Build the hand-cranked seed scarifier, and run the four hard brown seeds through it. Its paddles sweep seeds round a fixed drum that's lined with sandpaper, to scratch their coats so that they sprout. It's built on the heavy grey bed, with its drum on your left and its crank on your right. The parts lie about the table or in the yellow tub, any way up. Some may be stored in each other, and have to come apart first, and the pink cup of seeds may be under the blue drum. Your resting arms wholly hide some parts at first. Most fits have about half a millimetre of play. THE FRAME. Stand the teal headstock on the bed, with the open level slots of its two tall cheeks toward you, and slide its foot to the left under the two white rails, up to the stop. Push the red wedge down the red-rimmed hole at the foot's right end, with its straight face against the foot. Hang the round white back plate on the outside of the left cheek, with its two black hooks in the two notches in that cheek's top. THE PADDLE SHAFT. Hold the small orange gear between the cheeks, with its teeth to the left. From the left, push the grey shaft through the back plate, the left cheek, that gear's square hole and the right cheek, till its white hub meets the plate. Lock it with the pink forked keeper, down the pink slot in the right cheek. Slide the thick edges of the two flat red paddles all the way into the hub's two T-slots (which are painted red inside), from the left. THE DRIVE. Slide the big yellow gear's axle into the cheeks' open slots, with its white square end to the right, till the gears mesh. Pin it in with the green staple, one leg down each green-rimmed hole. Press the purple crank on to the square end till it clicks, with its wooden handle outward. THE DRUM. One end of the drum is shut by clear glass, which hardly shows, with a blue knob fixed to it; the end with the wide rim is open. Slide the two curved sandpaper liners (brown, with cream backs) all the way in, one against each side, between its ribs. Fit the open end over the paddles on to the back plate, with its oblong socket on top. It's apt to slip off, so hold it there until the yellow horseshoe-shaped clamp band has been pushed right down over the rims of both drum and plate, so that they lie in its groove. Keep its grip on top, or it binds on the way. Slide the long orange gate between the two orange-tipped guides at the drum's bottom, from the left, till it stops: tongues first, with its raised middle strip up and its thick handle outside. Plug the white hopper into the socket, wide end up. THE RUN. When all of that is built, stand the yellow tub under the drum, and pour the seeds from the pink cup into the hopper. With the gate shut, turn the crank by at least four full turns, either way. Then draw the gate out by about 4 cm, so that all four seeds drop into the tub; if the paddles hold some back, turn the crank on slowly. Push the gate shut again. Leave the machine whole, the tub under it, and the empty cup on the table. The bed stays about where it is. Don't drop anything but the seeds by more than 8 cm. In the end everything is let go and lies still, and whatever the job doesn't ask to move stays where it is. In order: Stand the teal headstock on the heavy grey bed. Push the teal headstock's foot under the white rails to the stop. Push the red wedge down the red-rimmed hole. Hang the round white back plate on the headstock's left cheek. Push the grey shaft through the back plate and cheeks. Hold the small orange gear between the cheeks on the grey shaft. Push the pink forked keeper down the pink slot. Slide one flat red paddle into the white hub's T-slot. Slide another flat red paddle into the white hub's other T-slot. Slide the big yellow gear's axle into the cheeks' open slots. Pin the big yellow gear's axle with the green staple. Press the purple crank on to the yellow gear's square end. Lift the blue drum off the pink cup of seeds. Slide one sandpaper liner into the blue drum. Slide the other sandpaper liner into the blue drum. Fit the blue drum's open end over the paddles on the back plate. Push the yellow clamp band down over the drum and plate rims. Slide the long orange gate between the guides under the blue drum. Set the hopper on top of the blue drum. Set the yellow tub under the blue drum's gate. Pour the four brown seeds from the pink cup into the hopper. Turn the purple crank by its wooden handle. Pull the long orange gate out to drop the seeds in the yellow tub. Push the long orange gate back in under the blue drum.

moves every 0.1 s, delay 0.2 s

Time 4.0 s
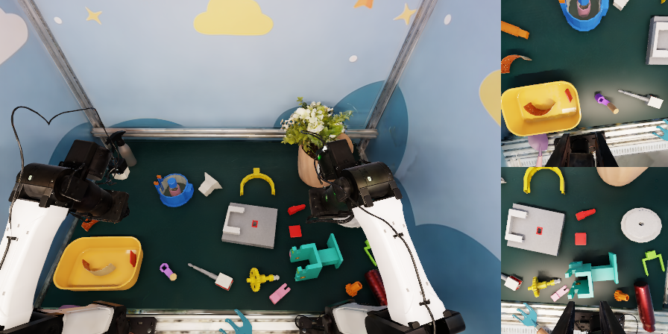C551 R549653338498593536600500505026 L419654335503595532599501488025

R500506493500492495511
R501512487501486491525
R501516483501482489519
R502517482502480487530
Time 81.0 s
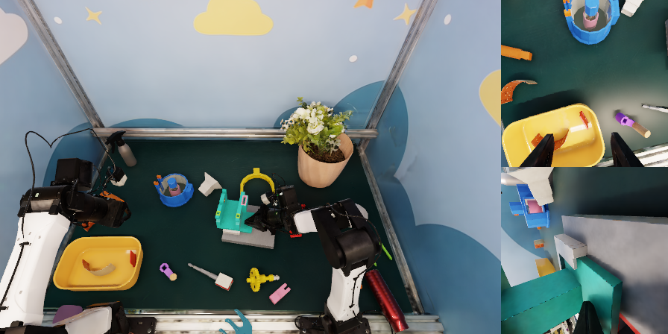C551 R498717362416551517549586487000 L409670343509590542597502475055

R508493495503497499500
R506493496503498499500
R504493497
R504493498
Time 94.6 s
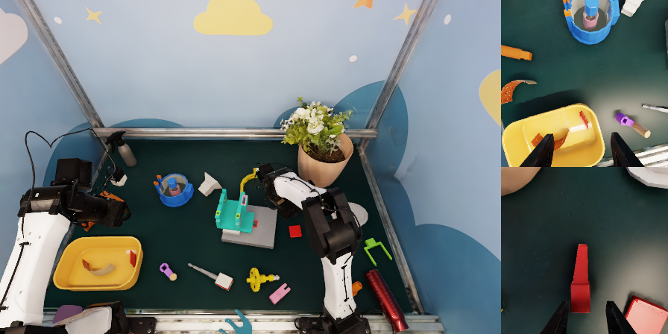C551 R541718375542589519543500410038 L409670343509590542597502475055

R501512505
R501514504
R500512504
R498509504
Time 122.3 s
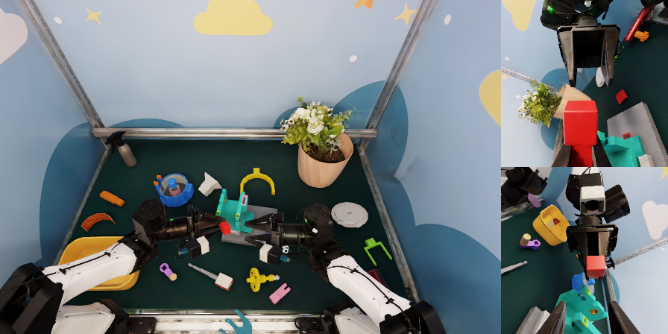C551 R499669330401508511499416555043 L484670337598508516502586449017

R492486499505496502500
R493487500504497502500 L499500498
R495488501504498502500 L499501498
R495490501503498502500 L499502498
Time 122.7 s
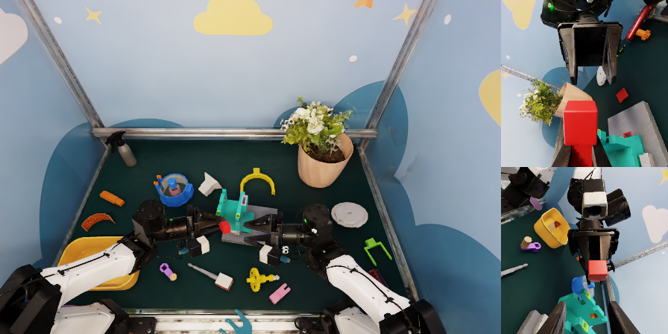C551 R498669329401507508498415553043 L484670338598508518503586449017

R495490501503498502500 L499504499
R495491501503498501500 L500504498
R496492501 L500503499
R498494500 L500502499
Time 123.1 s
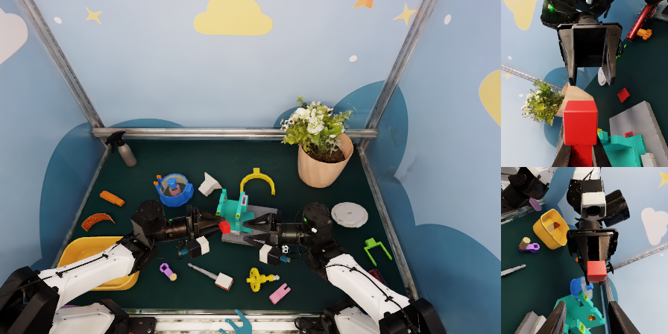C551 R498668330400507507498415552043 L484669337598507518503586450017

R499498500
hold
hold
hold
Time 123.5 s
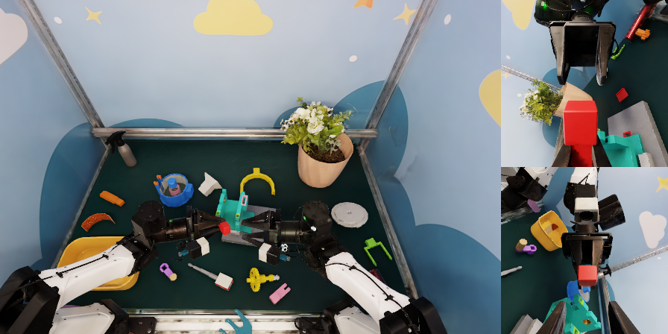C551 R497666330400506506498414551043 L484670337598508518502586449017

hold
R491501501
R483501502499501499500
R485501503
R487499507500504500500
R488499509501505500500
R487499508500504500500
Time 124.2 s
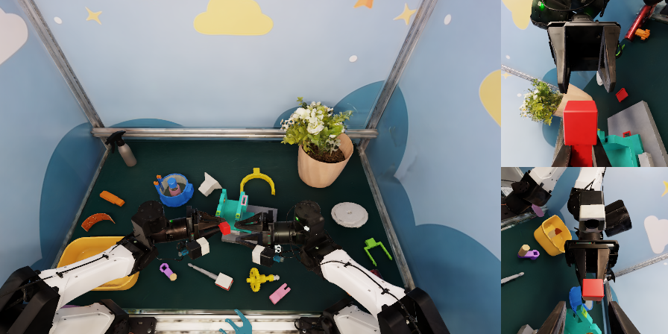C551 R493666328400507503496414551043 L484670337598508518502586449017

R488499508500504500500
R493498508500504501500
R494498507500504501500
R494498506500504501500
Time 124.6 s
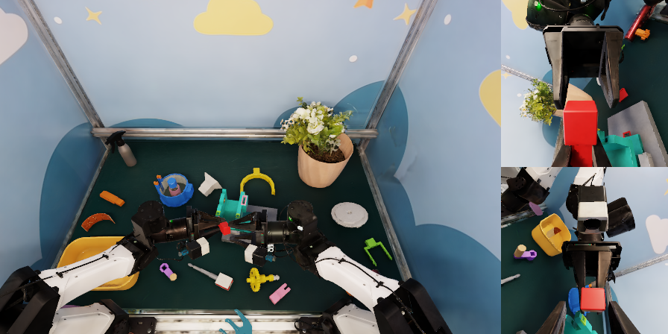C551 R488667329400507503495414551043 L484670337598508518502586449018

R492498505500503501500
R491498506499503501500
R494498506499503501500
R498498506499503501500
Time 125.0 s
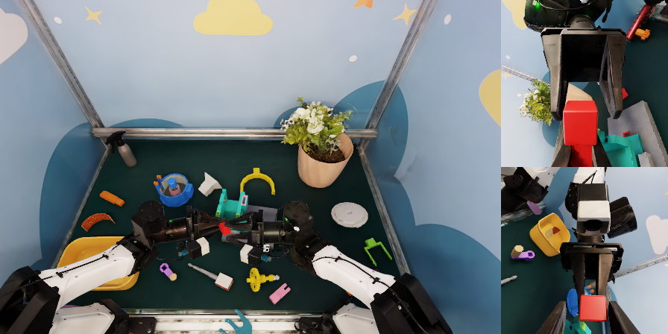C551 R486667329400507504495413550043 L484670337598508518502586449018

R500497505499503501500
R500498505499503501500
R500498505499503501500
R500498505499503500500
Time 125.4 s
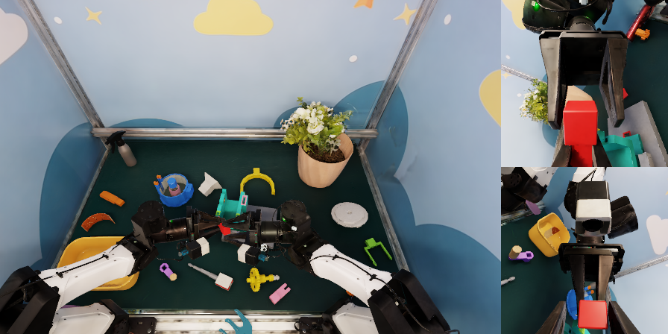C551 R485667329400507504496413550043 L484670337598508518502586449018

R501499504
R501499502
hold
hold
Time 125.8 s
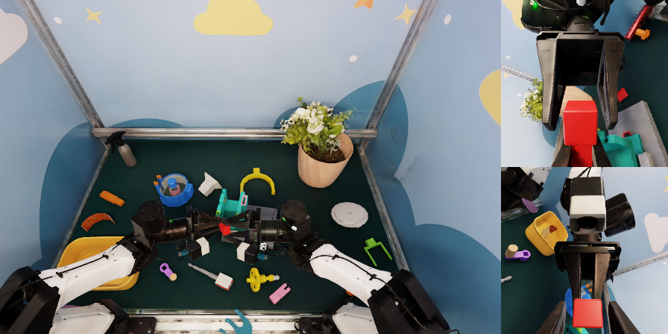C551 R485666331400507506497413550043 L484670337598508518502586449018

hold
hold
hold
hold
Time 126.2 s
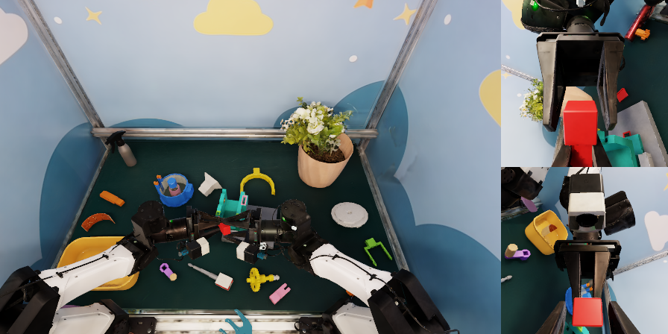C551 R485667331400507507497414551043 L484670337598508518502586449018

hold
hold
hold
hold
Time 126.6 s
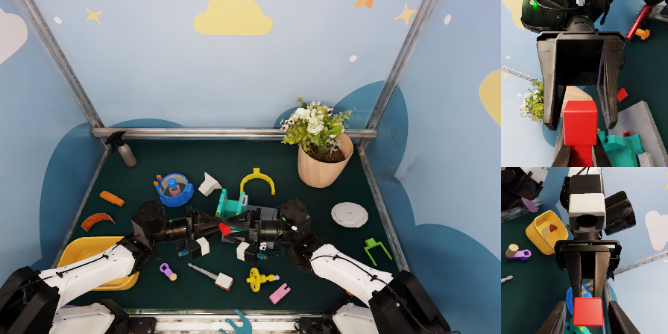C551 R485667331400507507497414551043 L484670337598508518502586449018

hold
R500500500500500500460
R500500500500500500460
R500500500500500500477
R500500500500500500478
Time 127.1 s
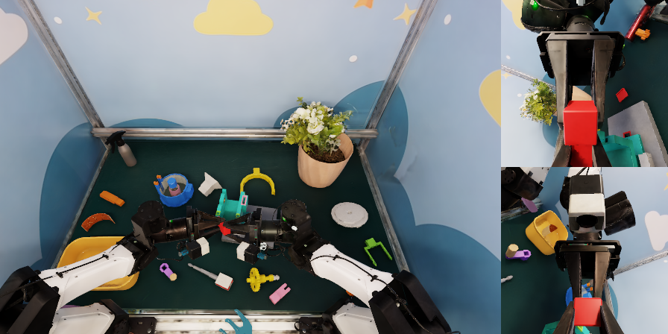C551 R485667331400507507497414551023 L484670337598508518502586449018

R500500500500500500478
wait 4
L500500500500500500514
L500500500500500500513
L500500500500500500511
hold
hold
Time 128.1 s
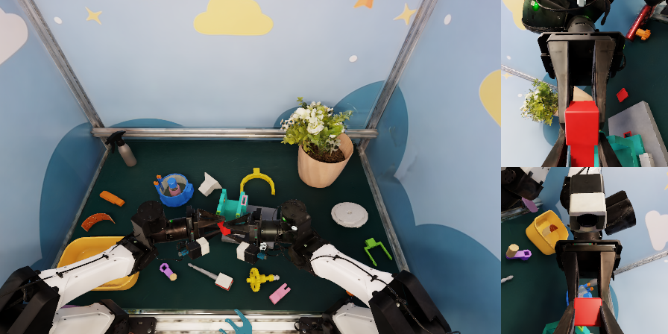C551 R485667331401508507497414551023 L484670337598508518503586450030

hold
L491500499
L483499498
L485500497
L484500497
L485503496
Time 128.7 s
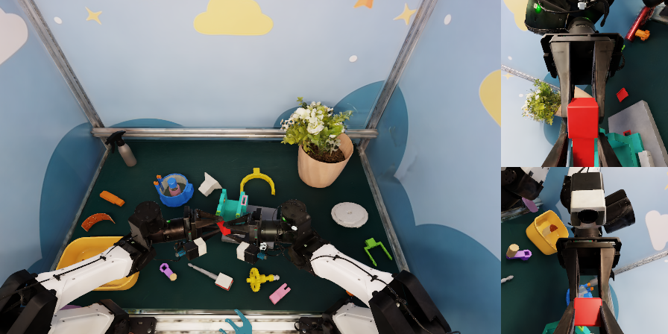C551 R485667331401508507497414551023 L482669337598507518503587450030

L483503496
L485503496
L491504496
L492505497
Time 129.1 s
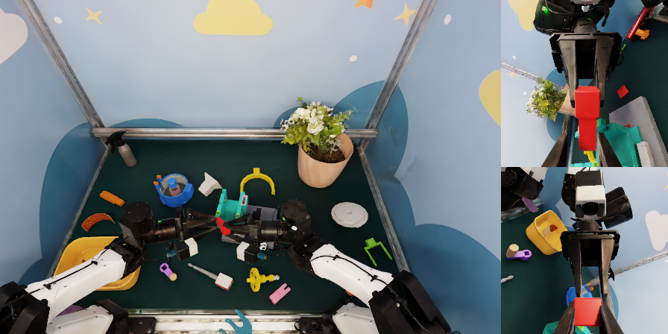C551 R485667331401508507497414551023 L477668336598506519504587451030

L492505497
L490503498
L489503498
L490503498
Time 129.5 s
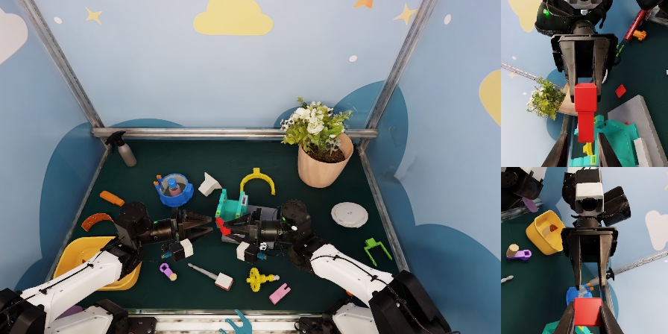C551 R485667331401508507497414551023 L474668335598506518503587450030

L494505498
L497505498
L498505499
L498505500
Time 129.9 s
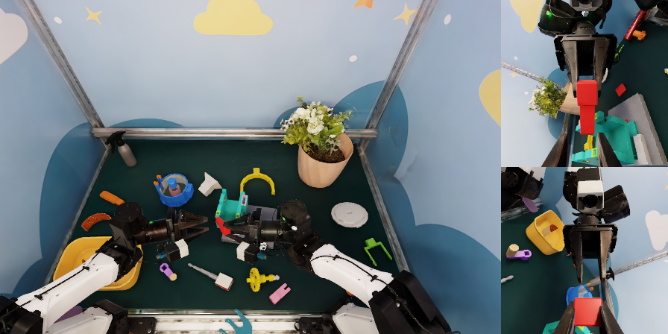C551 R485667331401508507497414551023 L472667335598506518503587451030

L498504500
L498504500
L499502500
hold
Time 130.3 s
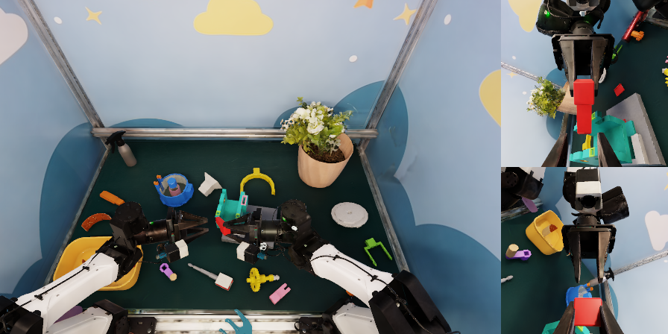C551 R485667331400507507497414551023 L472668335598507517503586450030

hold
hold
hold
hold
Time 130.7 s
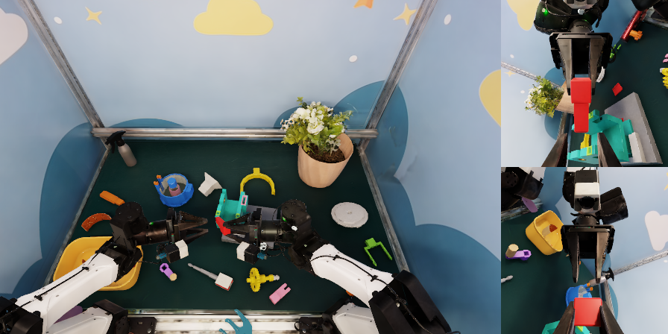C551 R485667331400507507497414551023 L472669334598508517502586449030

R507500501496502497490 L495499501497497501500
R515499502492504494490 L491500502493494501500
R524498503486506491490 L485500504488490502500
R531499506481508488490 L482502506483486503500
R533504504476508487490 L479505508478484504500
R535510500472507486490 L478505509476482504500
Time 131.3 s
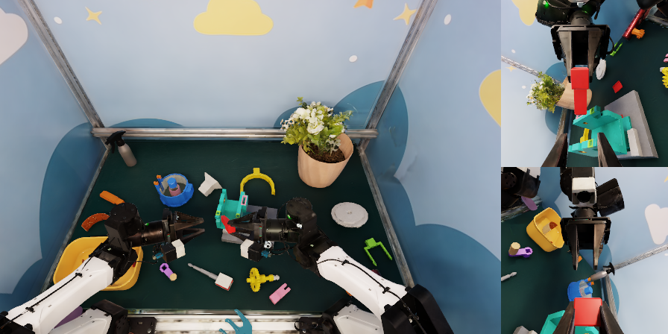C551 R489664332401511511497417555023 L469668334597509522504584446030

R533516498469506487490 L477504510476482503500
R532518498468505489490 L477502510476481503500
R527523501468504491490 L477502509477481503500
R523527504468504493490 L477502509477481503500
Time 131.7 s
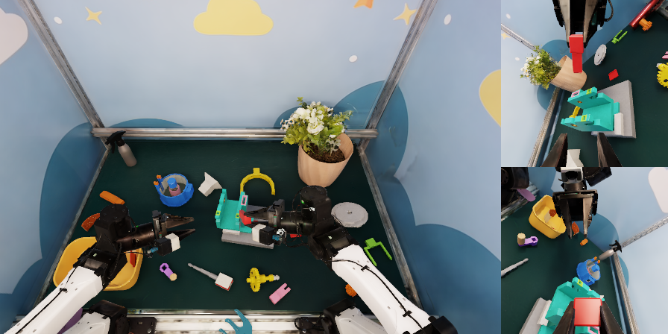C551 R500661336405524520497430571023 L461669335592518535512573432030

R515535510468504494490 L476502508477481503500
R511539515469505495490 L475503508478481502500
R505528510477503497490 L482502506483485502500
R503526513479504498490 L484501505485486501500
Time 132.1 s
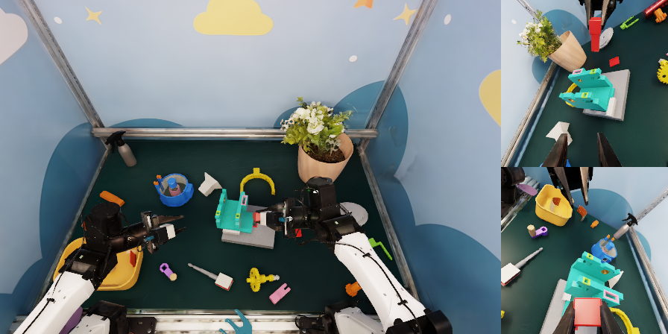C551 R508669341409537520500452588023 L454669337584528546523558422030

R501526517481505498490 L484500505485487501500
R501527521481505498490 L483497506487487501500
R501532524481506498490 L482495506488486501500
R501531527481507498490 L483497505487486501500
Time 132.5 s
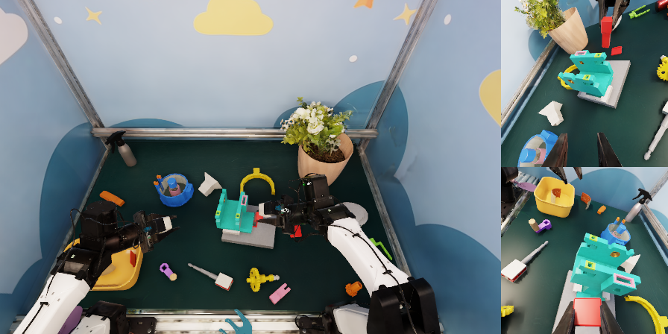C551 R508678346411544516502470595023 L449671338577537551533546417030

R501528526483507498490 L483498505487486501500
R501530526484507498490 L482497505487486501500
R501533525484507497490 L481497506487485502500
R501532523485507498490 L483498506488486502500
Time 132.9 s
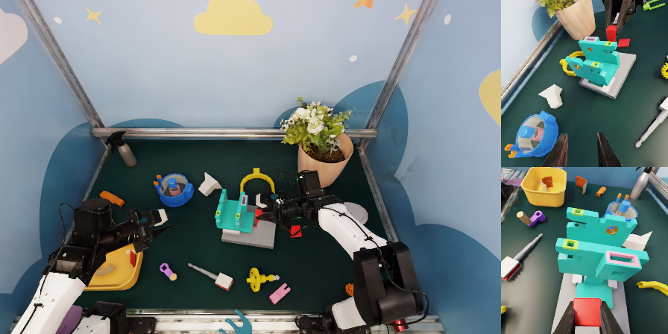C551 R508688354414549514508486599023 L444670338570545556542537417030

R500534515489505499490 L480498506486484502500
R498534507493503500490 L477499506484482502500
R498525502495501500490 L474498506483480502500
R499519497495500500490 L473499506483479502500
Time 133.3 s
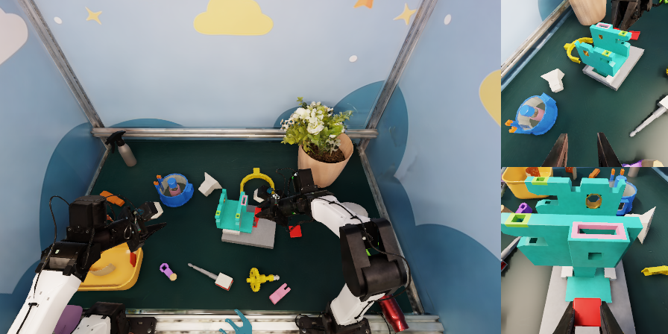C551 R508697360416553513513497599023 L440670339563551558551529419030

R501512495495500500490 L473501505482478502500
R501510494495500501490 L472501504482478502500
R501510493495500500490 L472500504483478502500
R501511492494499500490 L471500505483478503500
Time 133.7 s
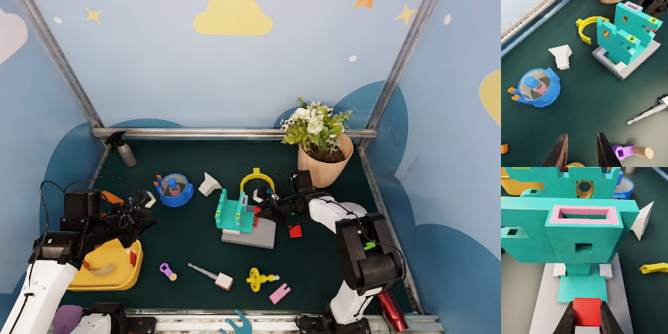C551 R508700363416553515515496599023 L431670341549564559567515428030

R500509493495499500490 L471500504483478503500
R500507494495499500490 L471500504483478504500
R500504494496499501490 L471500503484477504500
R500502496 L472500502485478504500
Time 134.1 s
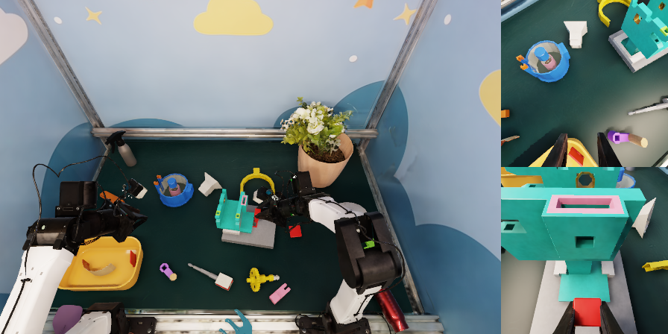C551 R508702362417554514515498599023 L424670342535575556581506441030

R499500497 L478500501488483503500
R498499498 L480500501490485503500
R499499499 L483499502491487503500
R500499500 L484498502492488503500
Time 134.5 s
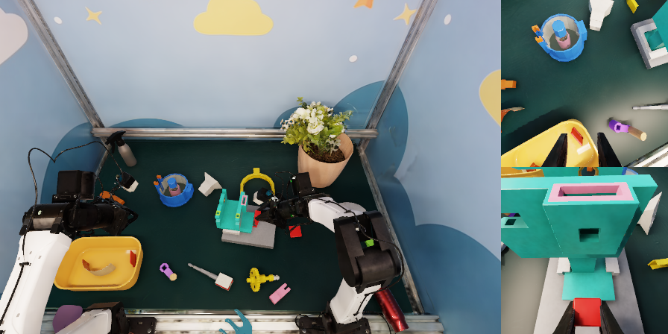C551 R508703361417554512515501599023 L417670342523583550590501456030

R500499500 L486497503494489503500
L488498502495491502500
L489498503495492502500
L488497504495492502500
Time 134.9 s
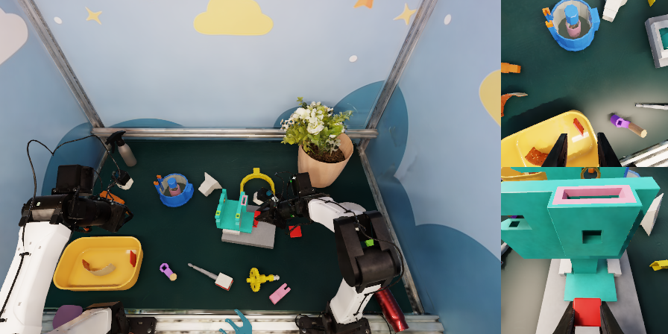C551 R508703361416553511514502599023 L413671342517587546594500465030

L488497504495492503500
L490497503497493503500
L493497502498495502500
L495497502499497502500
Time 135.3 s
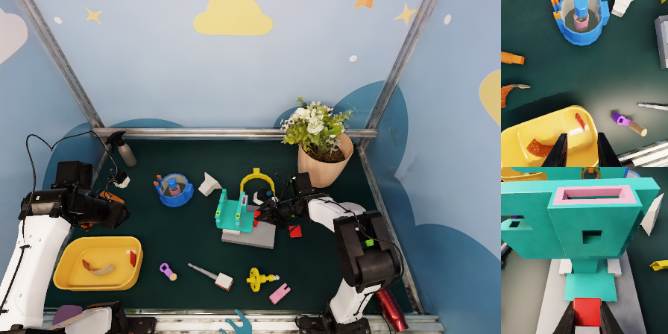C551 R507703361416553511514502599023 L411671343514590542596499471030

L496497503
L496496504
L497496504
L497497503
